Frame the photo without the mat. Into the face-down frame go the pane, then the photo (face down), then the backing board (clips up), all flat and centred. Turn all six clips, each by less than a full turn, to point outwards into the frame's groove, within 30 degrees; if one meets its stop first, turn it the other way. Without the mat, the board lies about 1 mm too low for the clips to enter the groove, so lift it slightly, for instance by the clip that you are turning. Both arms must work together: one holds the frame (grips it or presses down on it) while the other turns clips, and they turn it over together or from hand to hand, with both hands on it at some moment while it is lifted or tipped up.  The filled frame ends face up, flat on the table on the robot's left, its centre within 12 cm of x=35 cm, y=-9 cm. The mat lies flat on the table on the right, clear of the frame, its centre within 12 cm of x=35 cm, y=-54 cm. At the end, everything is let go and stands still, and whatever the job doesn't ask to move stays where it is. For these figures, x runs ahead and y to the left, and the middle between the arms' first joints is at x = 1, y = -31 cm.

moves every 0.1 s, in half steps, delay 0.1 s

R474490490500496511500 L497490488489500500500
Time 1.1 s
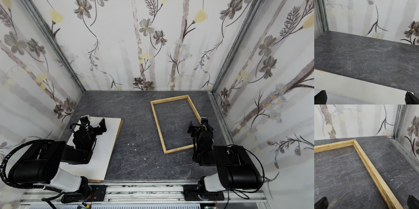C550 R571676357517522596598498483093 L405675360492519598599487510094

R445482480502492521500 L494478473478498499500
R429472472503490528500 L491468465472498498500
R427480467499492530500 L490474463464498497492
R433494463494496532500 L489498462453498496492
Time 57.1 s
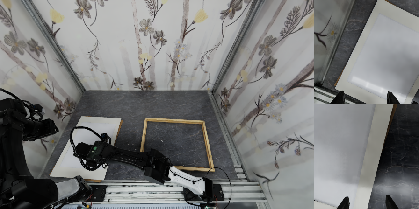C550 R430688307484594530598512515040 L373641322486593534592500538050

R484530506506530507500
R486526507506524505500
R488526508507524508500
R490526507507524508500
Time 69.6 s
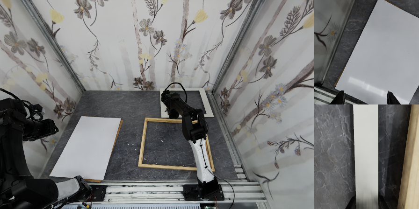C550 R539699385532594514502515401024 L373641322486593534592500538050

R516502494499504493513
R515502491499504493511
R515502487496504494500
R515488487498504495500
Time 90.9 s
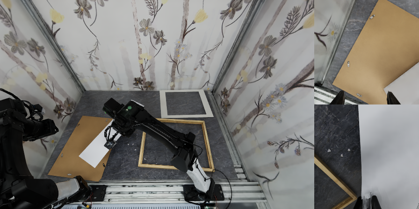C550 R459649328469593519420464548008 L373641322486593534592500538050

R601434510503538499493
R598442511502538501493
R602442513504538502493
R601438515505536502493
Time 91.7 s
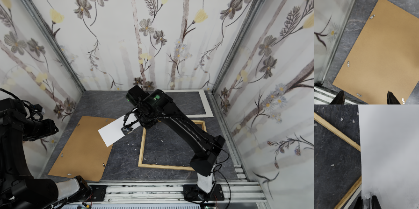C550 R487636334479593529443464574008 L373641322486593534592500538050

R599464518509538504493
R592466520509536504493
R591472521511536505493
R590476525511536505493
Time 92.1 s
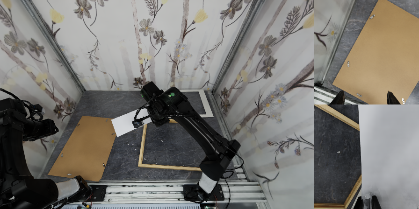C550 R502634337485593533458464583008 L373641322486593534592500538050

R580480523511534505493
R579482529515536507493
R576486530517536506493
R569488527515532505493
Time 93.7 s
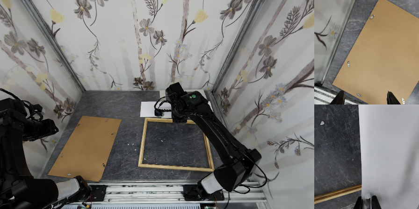C550 R529642346502591541500459591008 L373641322486593534592500538050

R514476508513506501493
R511474505513504501493
R509474504513504501493
R507474503512504503493
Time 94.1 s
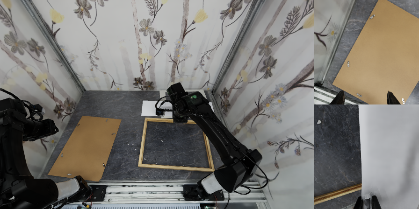C550 R530642347503591542502458591008 L373641322486593534592500538050

R507474503510504502493
R507476503510502502493
R505484502506502501493
R503490503
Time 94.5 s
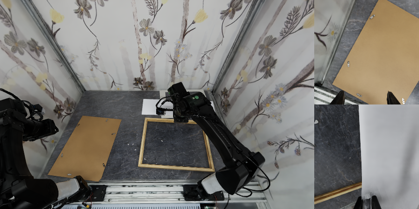C550 R531640347503589545503455589008 L373641322486593534592500538050

R499496502
R498498504
R498498504
hold
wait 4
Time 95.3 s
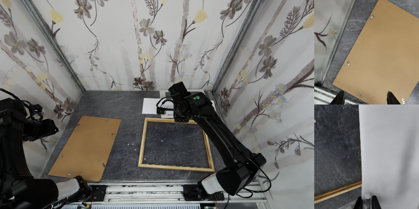C550 R532639347503589546504454589008 L373641322486593534592500538050

hold
hold
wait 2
R499518502
R499534502
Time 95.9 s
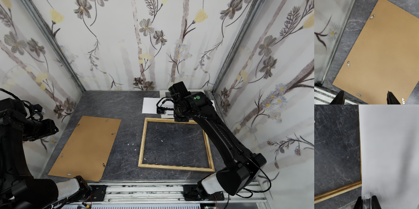C550 R532639348503588547504453588008 L373641322486593534592500538050

R500550496
R502558486
R500546461497500501493
R497532439498500504493
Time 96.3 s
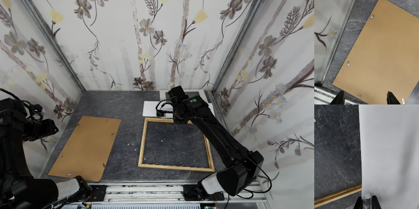C550 R532647347504590544504456590008 L373641322486593534592500538050

R496530421498500504493
R494534412497500503493
R498544411
R499550414494502499493
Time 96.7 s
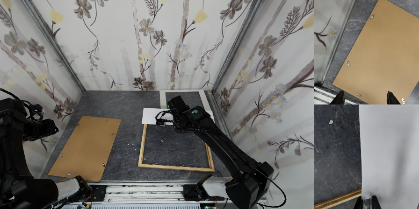C550 R531651336502590544503456590008 L373641322486593534592500538050

R501558419492504499493
R501562424492504499493
R503566425492504499493
R505568425490504498493
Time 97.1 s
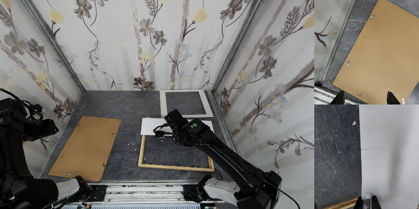C550 R530659324501591540503460591008 L373641322486593534592500538050

R505570430487506499493
R504574432485506500493
R506578433480506500493
R505576430478504501493
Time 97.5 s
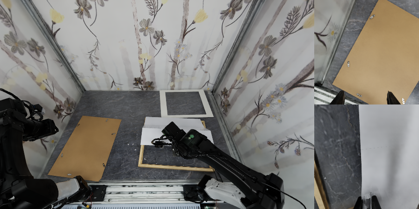C550 R530667315502593536503464593008 L373641322486593534592500538050

R502570433479502502493
R502566433479502502493
R503562435482502501493
R504562438482502501493
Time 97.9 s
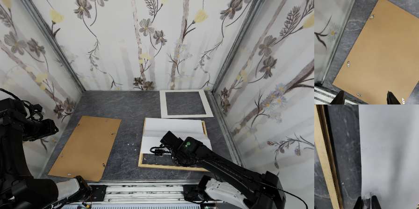C550 R529678306502596528504472596008 L373641322486593534592500538050

R506560452485502500493
R507558466487502501493
R508556477487502499493
R508558482488500497493
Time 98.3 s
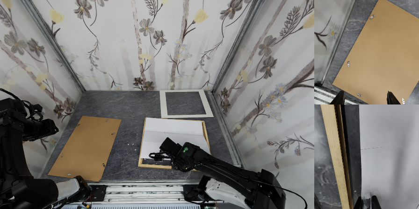C550 R529685301501597524505476597008 L373641322486593534592500538050

R510546483490500498493
R510532483490498498493
R510520483493498497514
R513518482493498497505
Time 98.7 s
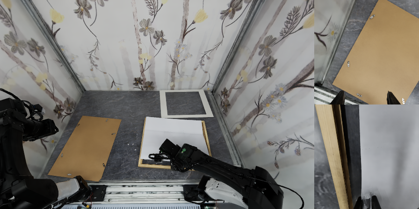C550 R528689301500597523506477597009 L373641322486593534592500538050

R514518480492498494510
R516518479492498494500
R516516479492498494500
R514512484494498495500
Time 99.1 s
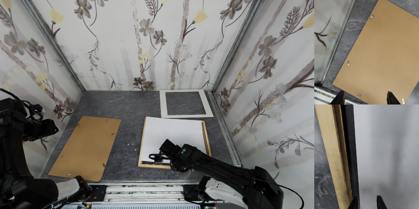C550 R528690301500597523506477597019 L373641322486593534592500538050

R509486491495498496500
R505462494
R501440498
R494424504
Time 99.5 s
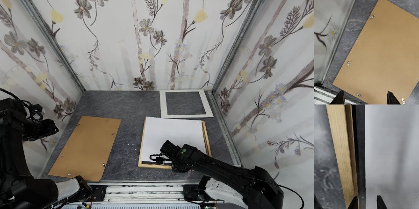C550 R531691299503598519505481598019 L373641322486593534592500538050

R496422505501514507500
R502426501500530511500
R502428501498542514500
R499428506497550516500
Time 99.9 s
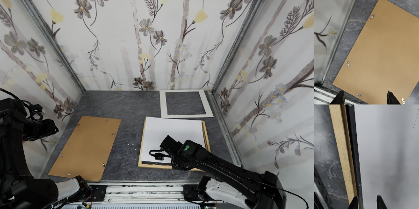C550 R529679300500598520512480597019 L373641322486593534592500538050

R495430511496554518500
R492432514496556518500
R489436519496556518500
R487440523496556518500
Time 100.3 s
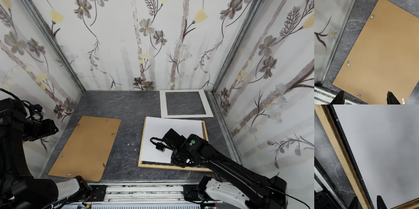C550 R528670301497598520534482592019 L373641322486593534592500538050

R483442528496556518500
R481444533495556520500
R476444538495554520500
R474446543497556521500
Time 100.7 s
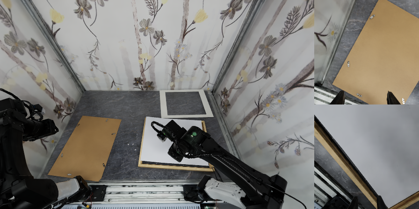C550 R526661306493598519561489578019 L373641322486593534592500538050

R472448547497554521500
R470450552496554523500
R471456550497550521500
R474464543499542517500
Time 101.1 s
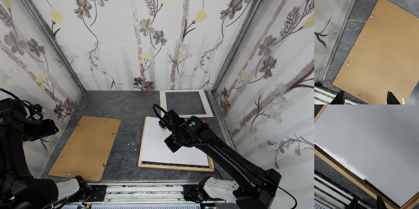C550 R522655314490598519580497560019 L373641322486593534592500538050

R478470534498534514500
R482474529499528513500
R484476526501522512500
R485478524502518510500
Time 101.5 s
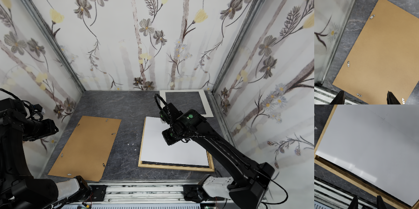C550 R519652318488597519589502546019 L373641322486593534592500538050

R485478524503516508500
R486478527503514508500
R486478527503514508500
R489480524503512508500
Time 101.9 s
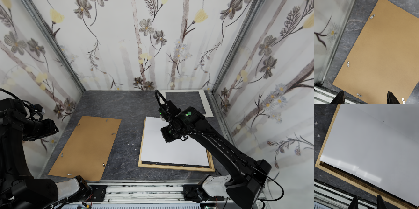C550 R517651320487597519591505540019 L373641322486593534592500538050

R490482517504510506500
R493484515504506506500
R492484512505504504500
R494484513505504504500
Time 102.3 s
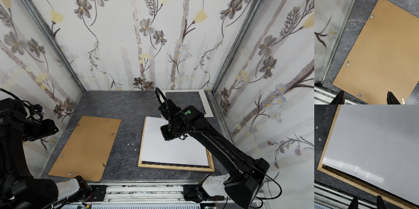C550 R517650321486597519593506537019 L373641322486593534592500538050

R494484513505504504500
R495488511505502504500
R497494507
R498498505
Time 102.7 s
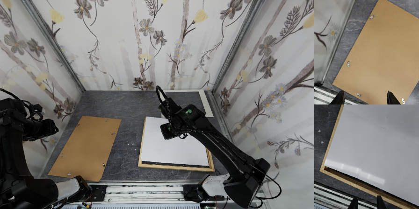C550 R516649322485597520593507536019 L373641322486593534592500538050

R497498503
R497498503
R497498503
R497498503
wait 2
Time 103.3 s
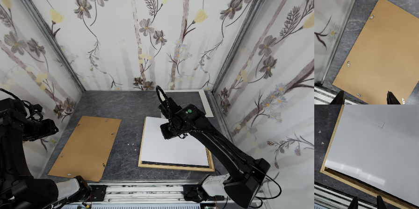C550 R516649323485597521593507536019 L373641322486593534592500538050

hold
hold
R524518506497500497500
R548536511496500494500
R560546512493500490500
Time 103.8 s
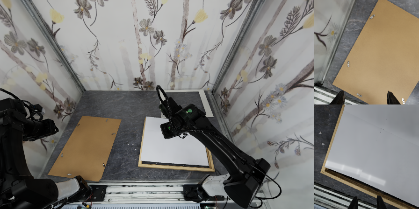C550 R517649324485597521594507535019 L373641322486593534592500538050

R564560505492496488491
R556562501494492489491
R550560501495490491495
R548566502495490491500
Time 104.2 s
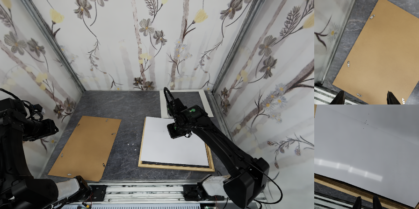C550 R527658326491598517595504531011 L373641322486593534592500538050

R543570502494490493500
R538570499494490493500
R533576500494490493489
R528582502494490493489
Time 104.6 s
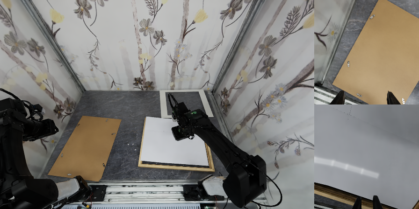C550 R534668328494599514595501531006 L373641322486593534592500538050

R524582500493492492500
R519584497491492491500
R515576496492494494500
R514570493494494495500
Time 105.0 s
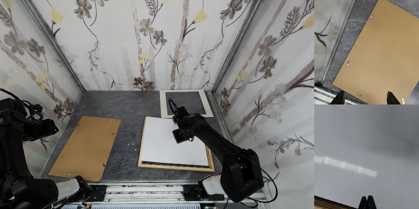C550 R536679329496599510594500533000 L373641322486593534592500538050

R514560493494496495500
R512550492494494495500
R511544490494494495500
R513540486494494495500
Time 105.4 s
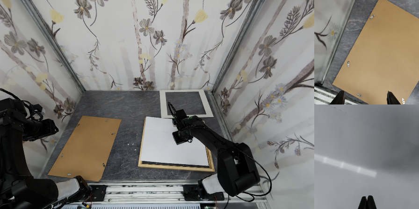C550 R537687330497599509594500533000 L373641322486593534592500538050

R513538482492496494500
R513536482492496494500
R511536481492496494500
R514536480490496493500
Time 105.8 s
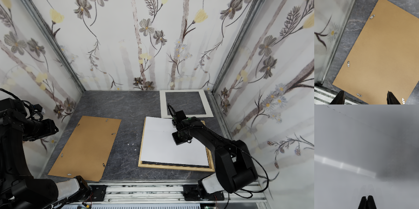C550 R537690330497599509594500533000 L373641322486593534592500538050

R513532477490496493500
R513526477492496494500
R513520477492496494500
R513518477492496494500
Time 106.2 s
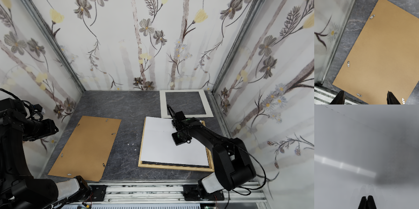C550 R537692331497600509594500533000 L373641322486593534592500538050

R513516477492496494500
R513516475492496494500
R512514479492496494500
R509510484494498495500
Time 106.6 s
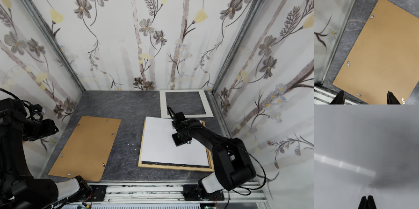C550 R538693329497600507594500534000 L373641322486593534592500538050

R506504492
R506502492
R503502493
R502500495
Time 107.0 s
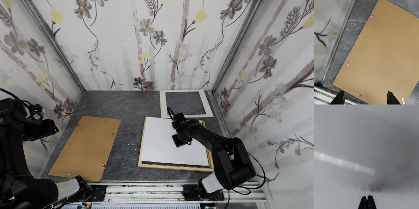C550 R538694328499600506594499535000 L373641322486593534592500538050

hold
hold
hold
hold
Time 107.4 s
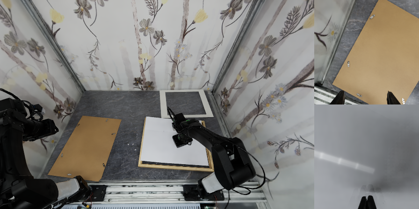C550 R539694327499600505594499535000 L373641322486593534592500538050

R499502502
R500506500498500499500
R501512498496500500500
R502518496494500499500
R501520494492500499500
R500516496494500499500
R500516496494500499500
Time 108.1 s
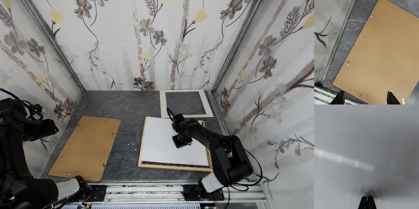C550 R539696327501600501594499535000 L373641322486593534592500538050

R500516496494500499500
R501518494492500499500
R501518494494500499500
R500500500500500500500
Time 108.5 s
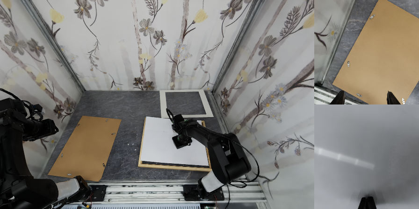C550 R539698326502600499594499535000 L373641322486593534592500538050

hold
R500498500
R500496500
R500494500
R499492502
R499490502
R498488504
R499488502
R500490500
R502490496
R505490494
R507490490
R508494488
R509496489
R509498489
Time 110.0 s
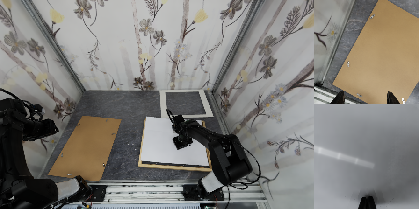C550 R540698325502600498594499535000 L373641322486593534592500538050

R509498491
R508498493
R507498494
R506498496
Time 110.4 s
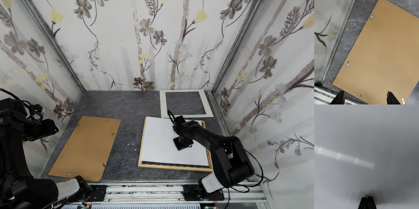C550 R541698324501600499594499535000 L373641322486593534592500538050

R504498495
R500500500
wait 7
R497480507509500504500
R495460515519500506500
R478432519517502506500
R463412523513506506500
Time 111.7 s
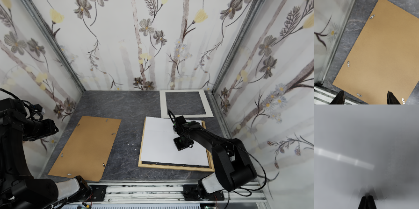C550 R541695324500600503594499535000 L373641322486593534592500538050

R437430528505512504500
R417452533503518503500
R414480525497522503500
R415496523495524502500
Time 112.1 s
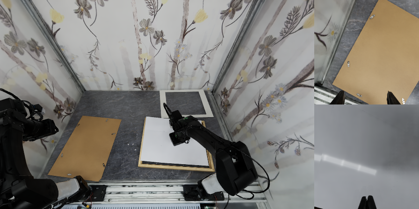C550 R531686328498600507594499533000 L373641322486593534592500538050

R413494529498528504500
R406490534502528505500
R430488528503522503500
R430490528503522503500
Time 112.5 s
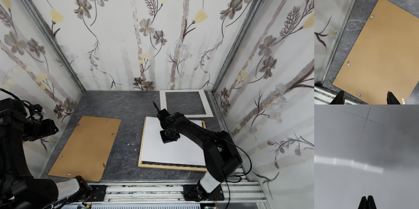C550 R518687331499600504597500525000 L373641322486593534592500538050

R426492528501524503500
R410492534500524504500
R429492525502518505500
R431492522500520504500
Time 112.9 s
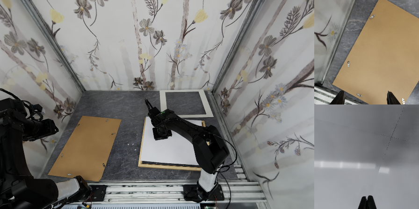C550 R508686334499600504598501517000 L373641322486593534592500538050

R426492524500522504500
R406492532500524504500
R427496522500518504500
R432496515498518504500
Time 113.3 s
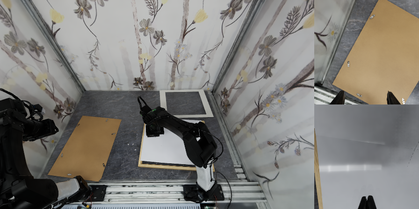C550 R497686338498600504600502510000 L373641322486593534592500538050

R436494515498518504500
R429494521498518504500
R434496516498516504500
R448498507497514503500
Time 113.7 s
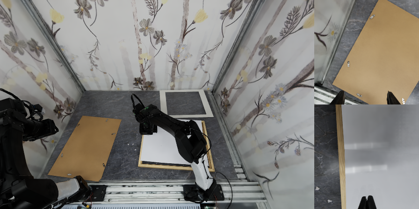C550 R488686341498600504600502503000 L373641322486593534592500538050

R460502506497512501500
R465506504499510502500
R468508503498508504500
R468508503498508504500
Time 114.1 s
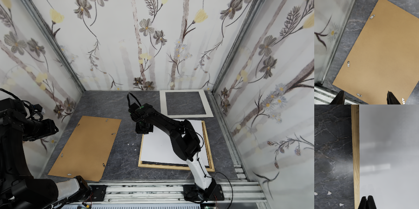C550 R483687342498600503600502498000 L373641322486593534592500538050

R466506507500506504500
R465506509500506504500
R465506504500506504500
R471506502500506504500
